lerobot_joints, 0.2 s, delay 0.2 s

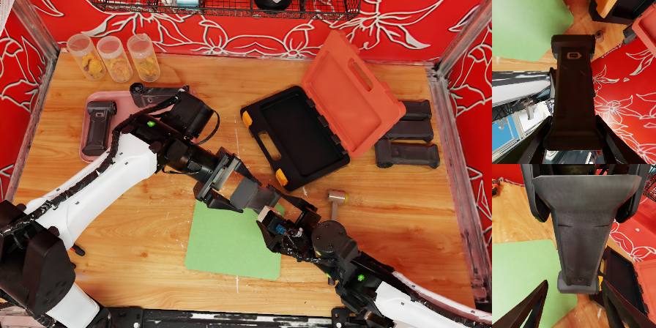R joints 50 60 14 25 6 -24, 223 -69 119, 68 64 -37, 73 -55 41, 74. L joints -32 101 81 -54 60 -80, 231 -14 194, -34 -81 -48, 72 -55 42, 62. Camera -2 -4 852, 41 -1 -91, 0 -100 2
{"right_j1.pos": 49.7, "right_j2.pos": 59.8, "right_j3.pos": 13.8, "right_j4.pos": 24.6, "right_j5.pos": 6.1, "right_j6.pos": -24.2, "right_grip.pos": 78, "left_j1.pos": -32.2, "left_j2.pos": 101.1, "left_j3.pos": 81.3, "left_j4.pos": -54.3, "left_j5.pos": 59.6, "left_j6.pos": -80.2, "left_grip.pos": 65}

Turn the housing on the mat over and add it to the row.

{"right_j1.pos": 49.1, "right_j2.pos": 70.8, "right_j3.pos": 16.4, "right_j4.pos": 38.0, "right_j5.pos": 4.3, "right_j6.pos": -24.4, "right_grip.pos": 78, "left_j1.pos": -32.2, "left_j2.pos": 101.1, "left_j3.pos": 81.3, "left_j4.pos": -54.4, "left_j5.pos": 59.5, "left_j6.pos": -80.2, "left_grip.pos": 23}
